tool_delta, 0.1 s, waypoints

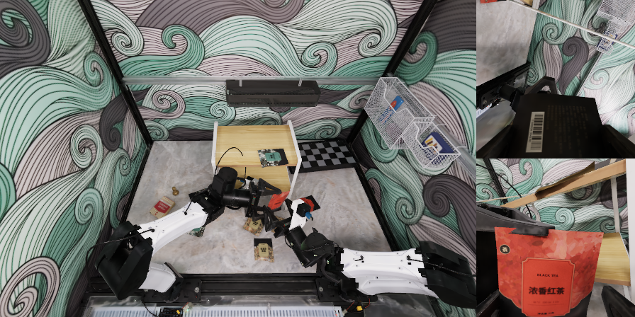R 131 652 343, -41 -4 91, 87 27 41, 93. L 117 633 345, 98 20 -2, 19 -92 34, 87. Camera 890, 0 76 64, 100 0 0

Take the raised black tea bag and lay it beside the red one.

R512492500505505506501 L500500500500500500496
